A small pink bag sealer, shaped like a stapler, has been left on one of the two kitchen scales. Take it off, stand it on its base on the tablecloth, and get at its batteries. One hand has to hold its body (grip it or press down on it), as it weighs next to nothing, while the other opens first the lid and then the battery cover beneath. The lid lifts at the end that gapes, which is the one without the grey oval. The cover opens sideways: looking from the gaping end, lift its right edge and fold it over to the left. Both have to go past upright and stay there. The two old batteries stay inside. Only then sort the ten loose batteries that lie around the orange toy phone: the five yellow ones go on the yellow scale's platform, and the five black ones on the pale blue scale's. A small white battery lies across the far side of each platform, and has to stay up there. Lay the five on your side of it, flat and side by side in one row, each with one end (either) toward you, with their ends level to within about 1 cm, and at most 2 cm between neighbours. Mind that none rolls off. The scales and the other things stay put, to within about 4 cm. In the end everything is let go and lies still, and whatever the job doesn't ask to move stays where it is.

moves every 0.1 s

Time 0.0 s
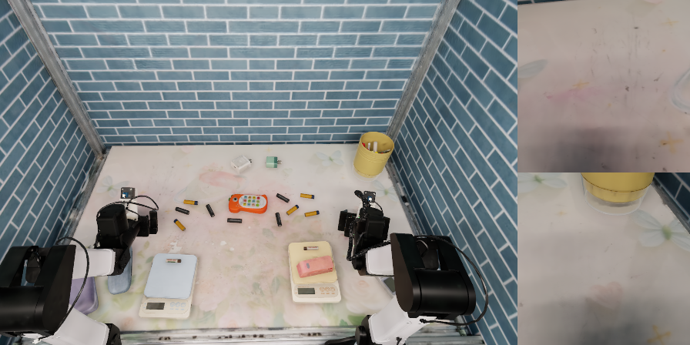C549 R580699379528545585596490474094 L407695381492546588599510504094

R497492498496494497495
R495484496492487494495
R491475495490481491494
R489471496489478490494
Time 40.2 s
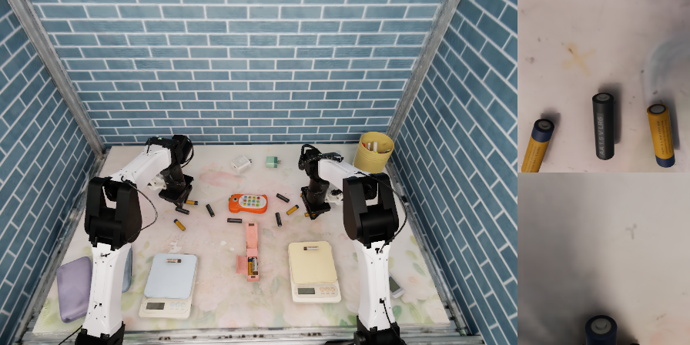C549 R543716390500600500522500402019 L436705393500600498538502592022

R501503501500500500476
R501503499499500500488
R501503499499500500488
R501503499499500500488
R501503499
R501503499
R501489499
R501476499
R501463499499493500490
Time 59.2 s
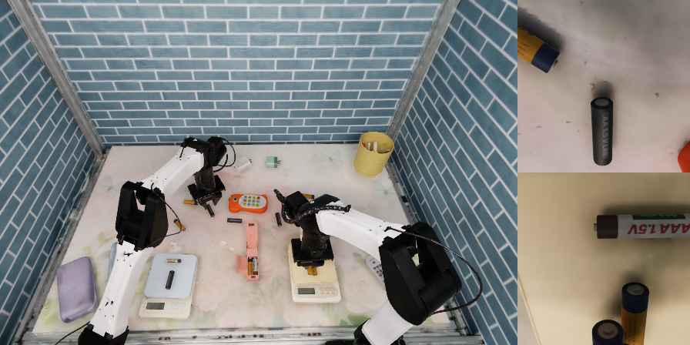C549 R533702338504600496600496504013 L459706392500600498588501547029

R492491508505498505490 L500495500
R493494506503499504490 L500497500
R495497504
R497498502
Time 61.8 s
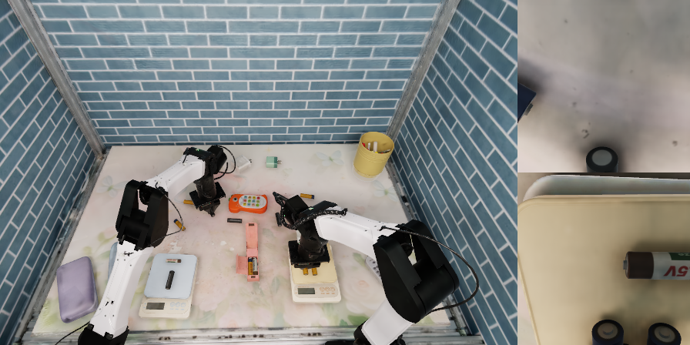C549 R531708340500600500600500506013 L458716393500600499589500546013

R500502499 L498500497499500501488
R500502499 L498500497499500501488
R500502499499500500514 L498500497
R500501499499500500506 L498500497
R500501499 L499500497
R499502499 L498500497
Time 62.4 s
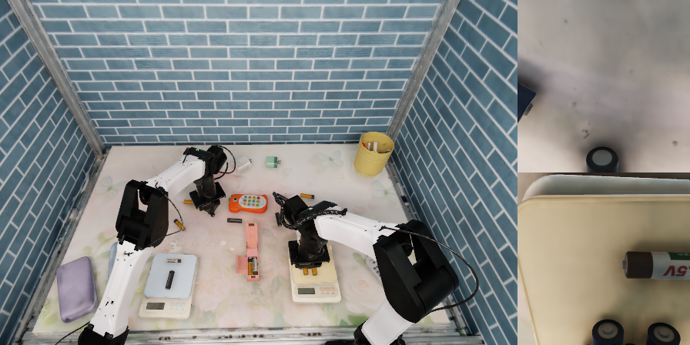C549 R531708340501600500600499506019 L458716393500600499589500546013

R500502499 L498500497
R500502499 L498500497
L499500498
R500489499 L498488498
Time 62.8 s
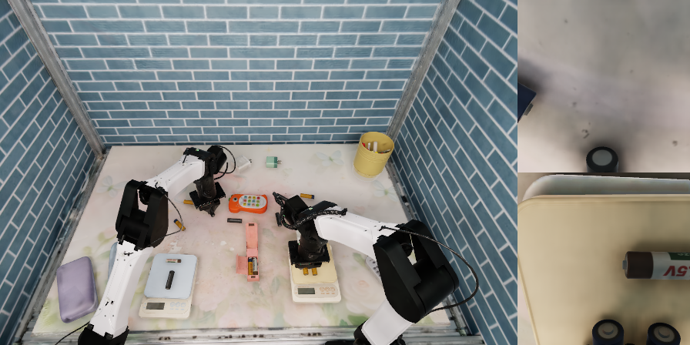C549 R531708340501600500600499506019 L458716393500600499589500546013

R500476499 L499475498
R500464491501495501500 L498457492499504500490
R500454484504489502500 L500441491502508498490
R499461495506486503500 L497448478502511498490
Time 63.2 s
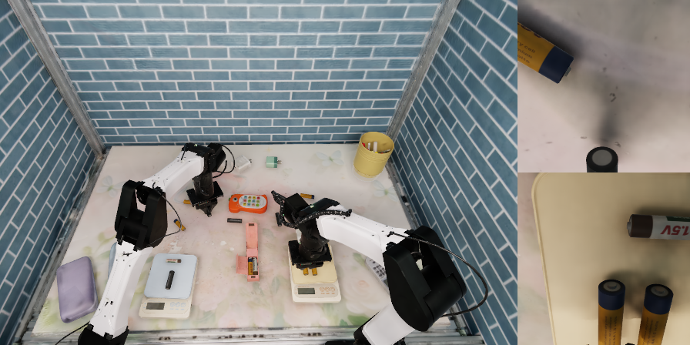C549 R531701337500600500599500511019 L456710389497600494590505543013

R500472511506485503500 L496453469504512497490
R499485525505486502500 L496464464504512496490
R497492536505485502500 L498475469506512495490
R496494545506484503500 L503483474508512494490
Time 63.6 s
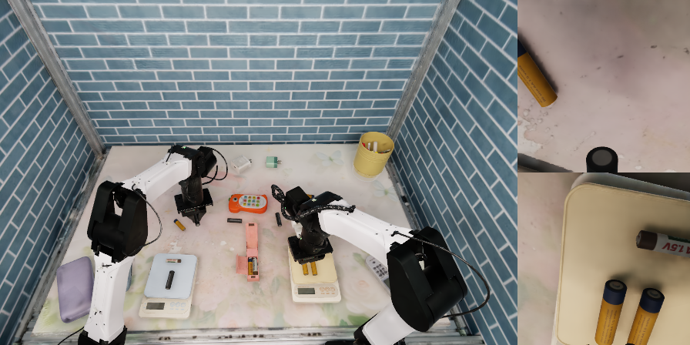C549 R531699341500600500597500525019 L450702373495599490594508533013

R494494551508483505500 L505486474508513494490
R493494554509482506511 L506486475509513494490
R493493555509482506511 L506485476510512493490
R492493555509482505507 L505485476509512493490
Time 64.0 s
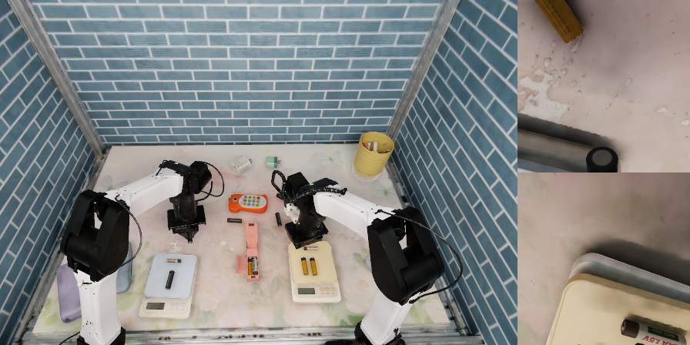C549 R529701355496600503592502539029 L447702359495599490597507522013

R492493555510481505500 L505486475509512493490
R493493554510481505500 L505487475509512494490
R494493553509481505500 L504488473508512494490
R494493554509482505500 L504489474507512494490
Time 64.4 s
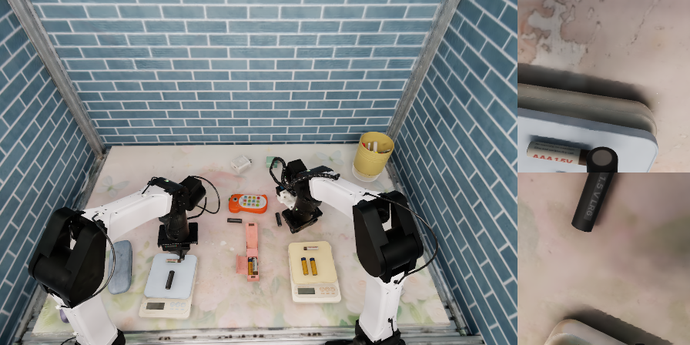C549 R527703370492600506584503554030 L444701346495600492599506511013

R494493554509482505500 L503491473507512494490
R494493552508482505500 L503493473507512494490
R494492552508482505500 L504495475506511494490
R495492549508482505500 L506495481506509494490
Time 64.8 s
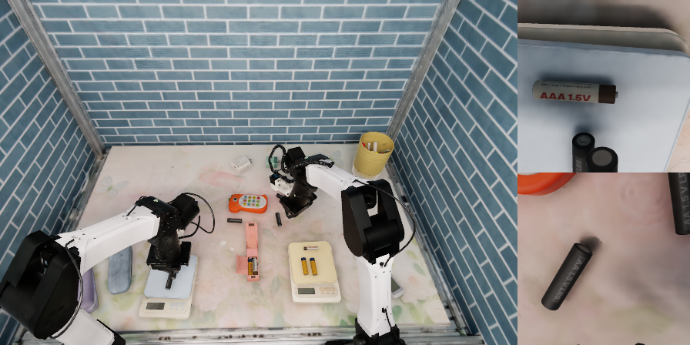C549 R525705384488599509576503565030 L441701334495600493600505501013

R496492542507484504500 L507496487506508494490
R498491533505486504500 L508496491506506494490
R498491527504489503500 L510494499506504494490
R499490522503491503500 L512493506506503494490
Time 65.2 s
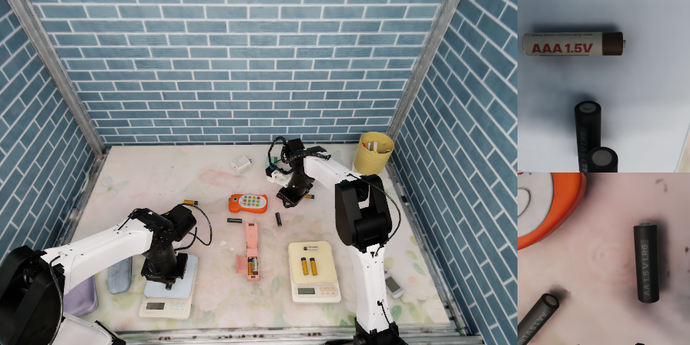C549 R524707396484598512565501576030 L439702327495600494600505494013

R500490519503492503500 L513493510505502494490
R501490516503494503500 L513493510505501495490
R501489515503495503500 L512493509505501495490
R501489514503495502500 L512493509505501495490
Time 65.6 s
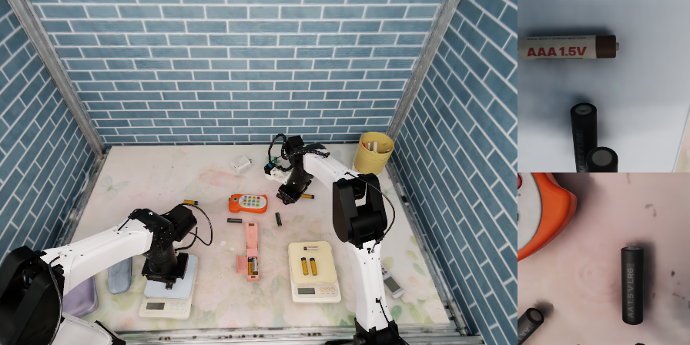C549 R523708399482598512561501579030 L440702327495600495600504493013

R501489515503496502500 L511493508504500495490
R501489514503496502500 L509494507503500496490
R502490512502497503500 L508494506502500496490
R502489509502498503500 L505496503
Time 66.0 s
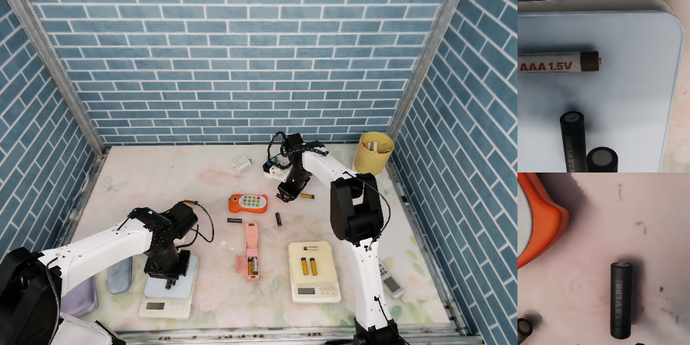C549 R523708402481598512558501582030 L442700329499600498600501493013

R502489507502499502500 L503498501
R502488506
R502488506502499502500
R502488507502499502500
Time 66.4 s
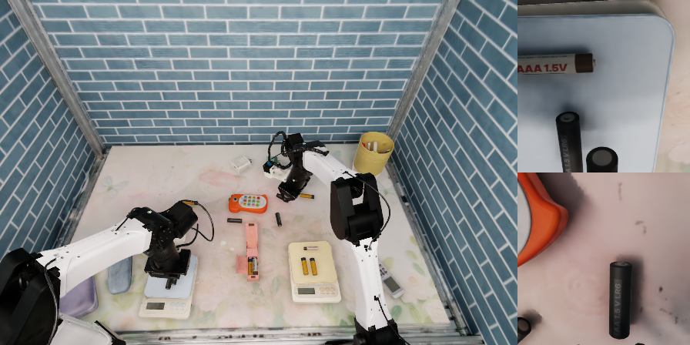C549 R523708402481598512557501582030 L443700330500600499600500493013

R502488507502499502500
R502490505
R501495502
R500497500
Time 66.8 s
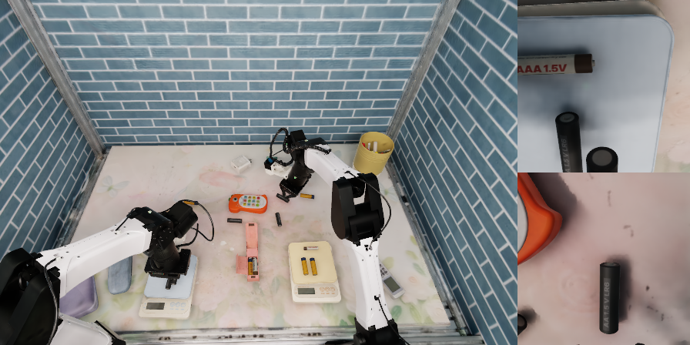C549 R523706404480597513557501582030 L443700330500600499600500493013

R499497500
R499497501
R500498501
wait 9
R495507506501502500500 L501507498
R491516510501503500500 L502514498
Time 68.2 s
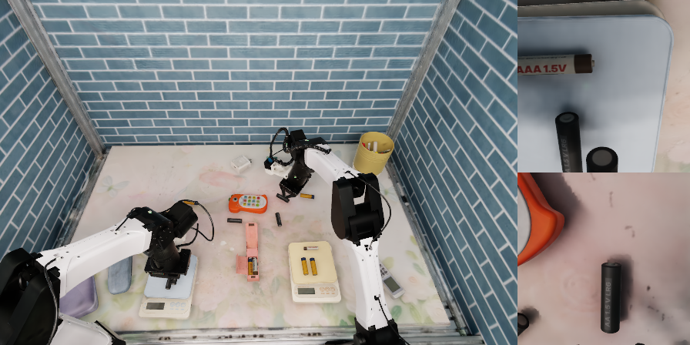C549 R523705404479597513557501582030 L443700330500600499600500493013

R490526511501503500500 L502520498
R493537509499503500500 L501525497
R495536504498502499500 L501522497
R496530501 L502518499
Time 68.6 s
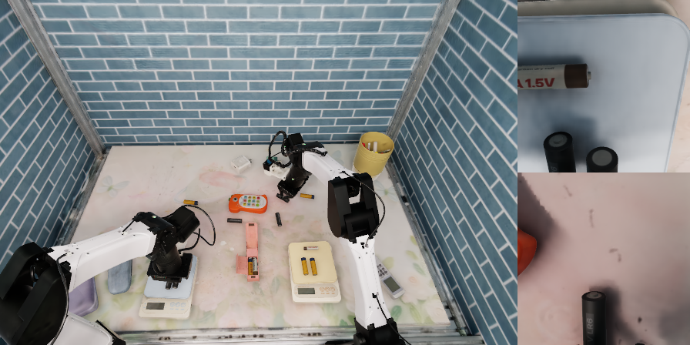C549 R522712408479597515558500581030 L443705329499600498600501492013

R496521498 L502512499
R497516496 L501509499
R497515494498501499494 L500507497
R498515494497501499494 L499506496
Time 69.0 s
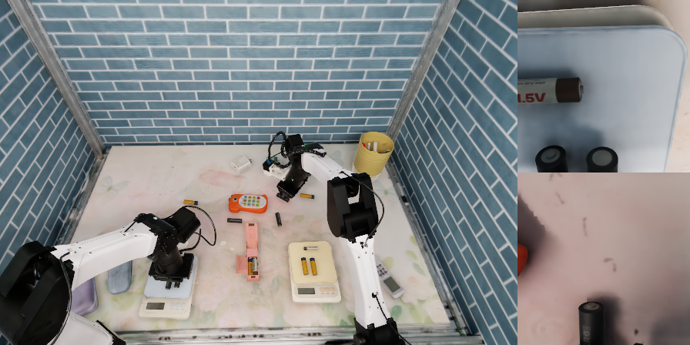C549 R522713409478596516559500581026 L443706330500600499600500492013

R498515493497501499495 L499506496
R498512495 L499506495
R499509496 L499505496
R500506498 L500503498
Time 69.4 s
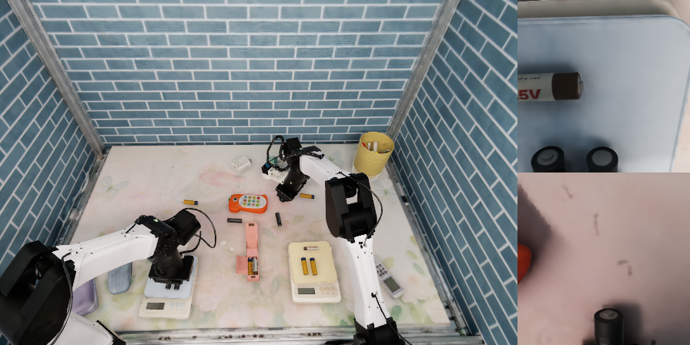C549 R521716407479597514559501581024 L443708329500600499600500492013

R501503499500501499477
R501503499500501499477
R501503498499500499488
R501503498499500499488
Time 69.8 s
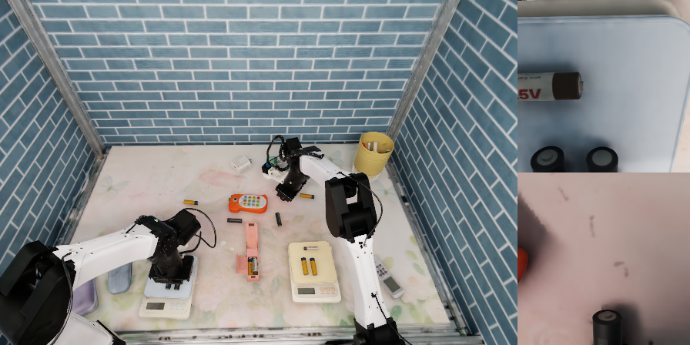C549 R521716408479597515560501580013 L443708329500600499600500493013

R501503498499500499488
R501503498 L500501500500500501514
R501503498 L500501500500500501505
R501503498
R501503498 L497501499
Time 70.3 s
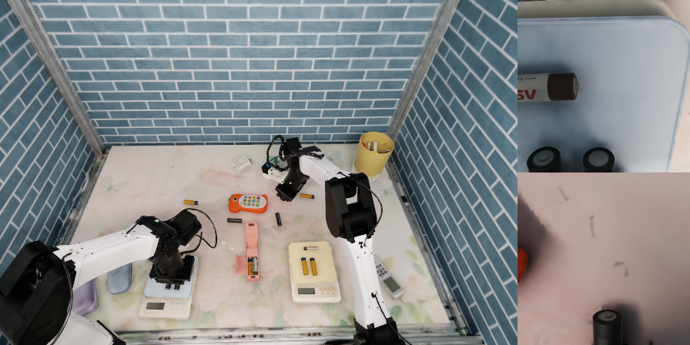C549 R521716408479597515560501580013 L444708329500600499600500493018

R501503498 L498501500
R501503498
R501503498
R501488498 L499486498
R501473498 L499471498
R500450497499505499490 L488458492500496500500
R498427499501510500490 L479449488501494499500
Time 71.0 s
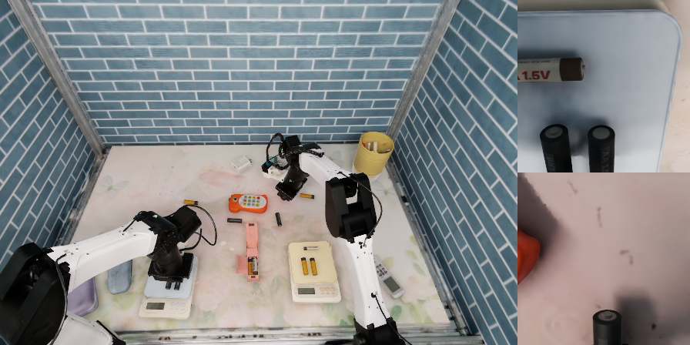C549 R521711407481597513561502579013 L443702329499600498600501494018

R493424496502513500490 L466458493501493499500
R491428488502514501490 L459470503499493500500
R490433481501514501490 L457482512498495501500
R493443485502512501490 L470486510
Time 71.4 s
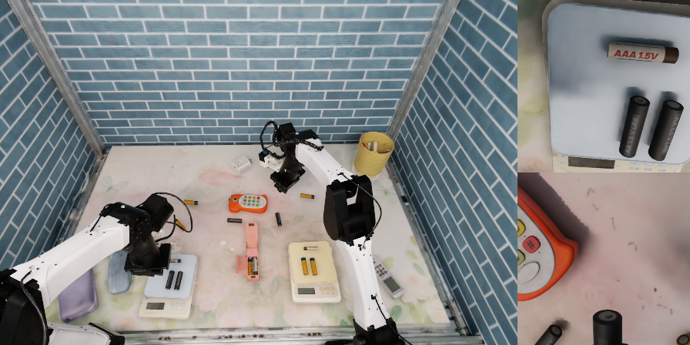C549 R517698404483598513570502572013 L430695330500600498600501507018

R488452483504512501490 L472487513501502500500
R482461477504513501490 L469486516501502500500
R476466470504513501490 L463485520502500499500
R478469479506511502490 L470486517
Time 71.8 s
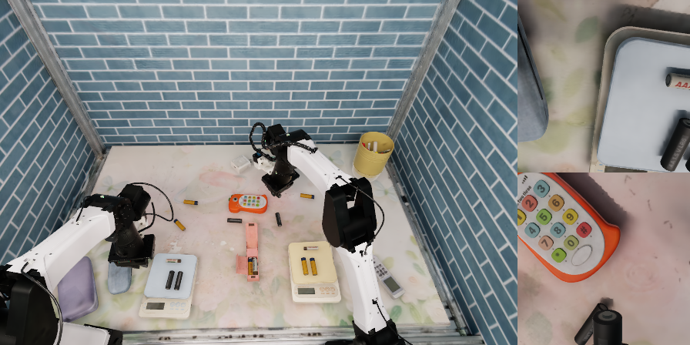C549 R510693394487598512576502565013 L420693335500600497599500511018

R478471483507512503490 L472487516502503500512
R479473483508513503490 L470486517501502500512
R476474479507514503490 L464485521502501500506
R479473484508511503490 L470486517
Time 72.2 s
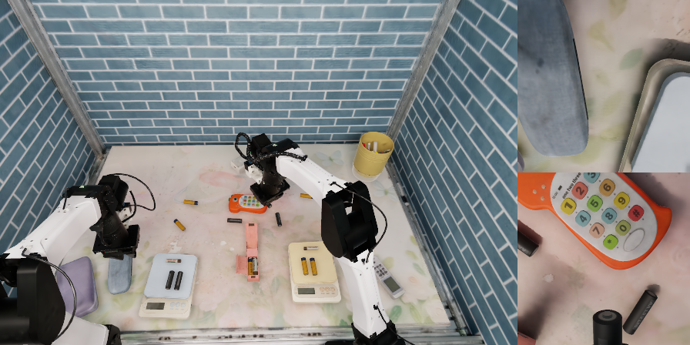C549 R503693385489599513582501558013 L409692341500600497599500515029

R476472485508512504490 L470486516502502500500
R478474484508513504490 L468486517501501500500
R476475479507514503490 L463485521502500500500
R479475483507512503490 L470487516
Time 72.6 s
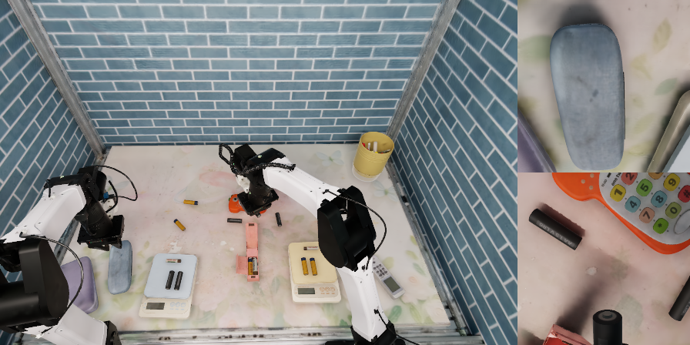C549 R496693377491598515586500551013 L400690346501600497598500518029

R478474484507512504490 L474487513502501500500
R478475483507514504490 L475487512501501500500
R476475478507515504490 L470486516501500501500
R479475483507512504490 L476487512
